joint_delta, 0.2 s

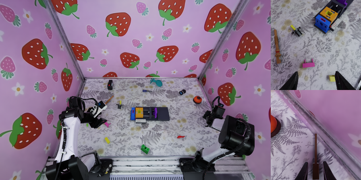R joints -29 91 31 18 7 7, 318 -508 42, 58 -47 -67, -63 -77 -1, 26. L joints 17 64 54 -63 39 63, 238 270 183, 41 -53 -74, -79 -61 1, 64. Camera -123 66 883, 64 0 -77, -1 -100 0

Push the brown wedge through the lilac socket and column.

R504490501480508506501 L500500500500500500501
